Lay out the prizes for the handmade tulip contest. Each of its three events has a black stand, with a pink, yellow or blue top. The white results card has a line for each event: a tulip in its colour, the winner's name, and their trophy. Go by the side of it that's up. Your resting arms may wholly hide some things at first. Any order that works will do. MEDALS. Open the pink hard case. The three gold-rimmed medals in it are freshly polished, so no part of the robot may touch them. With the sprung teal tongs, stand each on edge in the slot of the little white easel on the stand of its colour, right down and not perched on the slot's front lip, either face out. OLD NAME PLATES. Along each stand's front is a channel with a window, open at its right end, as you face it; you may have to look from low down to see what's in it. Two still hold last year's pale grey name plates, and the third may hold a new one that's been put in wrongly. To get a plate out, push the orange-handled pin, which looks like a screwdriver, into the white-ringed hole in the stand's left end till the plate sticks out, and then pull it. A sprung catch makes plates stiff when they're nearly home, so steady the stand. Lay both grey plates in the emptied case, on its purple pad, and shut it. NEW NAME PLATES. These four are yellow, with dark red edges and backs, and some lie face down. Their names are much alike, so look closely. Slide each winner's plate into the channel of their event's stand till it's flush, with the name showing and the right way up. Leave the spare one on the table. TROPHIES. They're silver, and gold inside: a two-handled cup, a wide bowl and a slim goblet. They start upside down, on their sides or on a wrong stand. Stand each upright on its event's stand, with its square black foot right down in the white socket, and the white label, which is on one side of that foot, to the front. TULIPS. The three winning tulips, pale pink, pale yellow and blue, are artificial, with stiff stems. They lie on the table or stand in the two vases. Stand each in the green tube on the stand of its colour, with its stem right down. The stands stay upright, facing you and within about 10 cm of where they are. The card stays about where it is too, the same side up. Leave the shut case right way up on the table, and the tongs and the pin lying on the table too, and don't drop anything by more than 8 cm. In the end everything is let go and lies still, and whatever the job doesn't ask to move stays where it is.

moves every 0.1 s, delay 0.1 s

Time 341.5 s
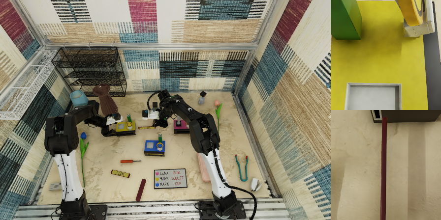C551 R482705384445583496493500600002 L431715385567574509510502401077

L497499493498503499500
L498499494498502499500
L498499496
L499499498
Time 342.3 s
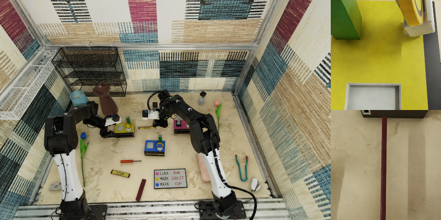C551 R482705384445583496493500600002 L430715383567574505507500400077

L501499501
L501499501
L501499501
L501499501
L501499501
R498504495 L501499501
R495508490 L501499501
R493509487500501500498 L501499501
R489501489 L501499501
R488491495505501503498 L501499501
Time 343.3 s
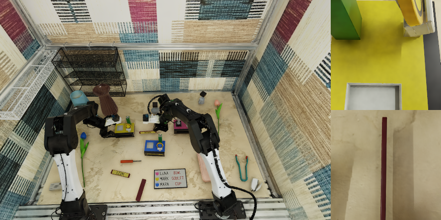C551 R482713379447584491493506600002 L430715383567574505507500400077

R489485500506502503498 L501499501
R491483502507502503498 L501499501
R491486502506502503498 L501499501
R492486501506501502498
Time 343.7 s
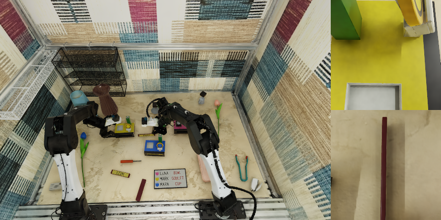C551 R481714378446584492494505600002 L430715383567574505508501400077

R491488502505501501498
R490490502504501501498
R491491502504501501498
R494491503504501501498
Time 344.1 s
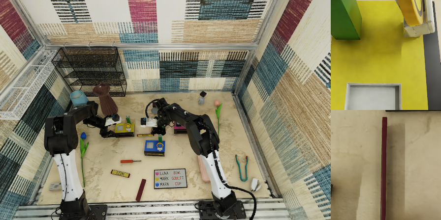C551 R479714377445583494494504600002 L430715384567574506508501400077

R496491504504501501498
R497491503504501500498
R497491503503501500498
R497491503503501500498
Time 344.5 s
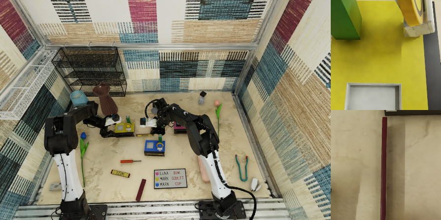C551 R479714377445583494494503600002 L430715384567574506508501400077

R498491502503500500498
R498491502503500500498
R498491502
R499492502
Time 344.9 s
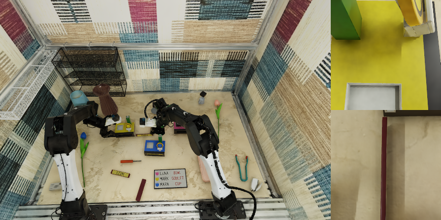C551 R478714378446584496495502600003 L430715384567574506508501400077

R499494502
R499497501
hold
hold
